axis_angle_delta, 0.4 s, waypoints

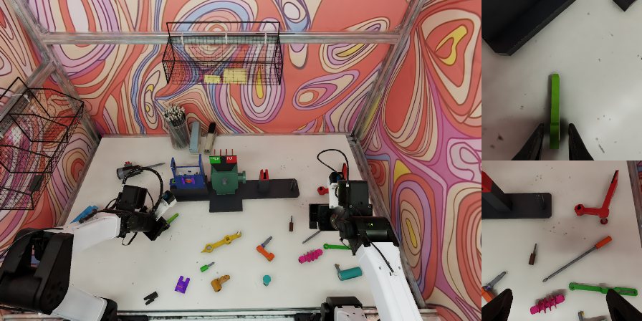R 255 -308 183, 61 -1 -79, -1 -100 1, 92. L 309 206 21, 38 -33 -87, -66 -75 -1, 24. Camera -129 -56 880, 64 0 -77, -1 -100 0

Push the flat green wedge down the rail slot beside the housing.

right position: 0.0 0.0 0.0; rotation: 0.60 0.31 -0.74 0.7
left position: -0.1 0.0 -0.2; rotation: -0.23 0.71 0.66 0.7; gripper: 2.5
